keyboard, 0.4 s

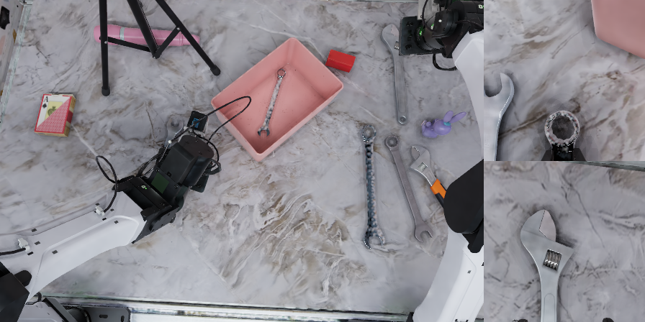R 347 628 429, 18 85 50, 98 -18 -4, 44. L -113 708 213, 7 77 64, 94 16 -30, 13. Camera 732, -1 96 26, 100 1 0

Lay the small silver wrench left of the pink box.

L> d1 f7 x13
